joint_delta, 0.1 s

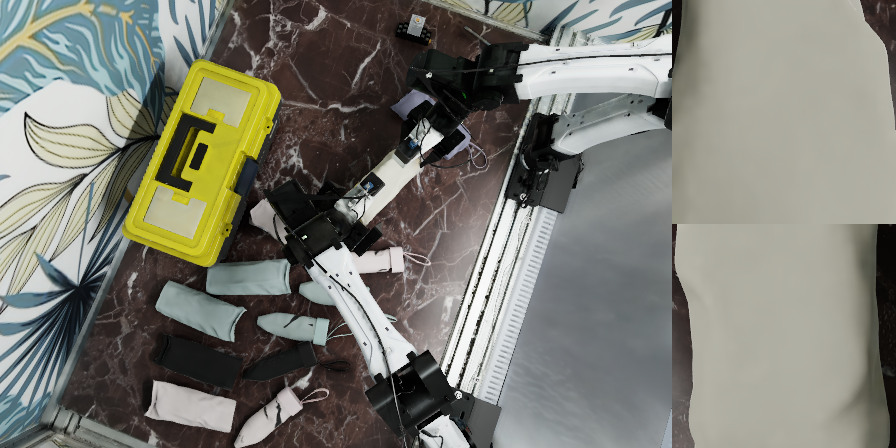R joints 6 74 44 -41 -29 -54, 254 -196 92, 22 51 -83, 90 -43 -2, 51. L joints -37 131 112 -63 37 75, 316 -58 83, -30 -54 -78, -90 42 5, 93. Camera 312 72 909, 4 -11 -99, -94 -35 0

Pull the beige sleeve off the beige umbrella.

R500500500501502500459 L493491478543489488458
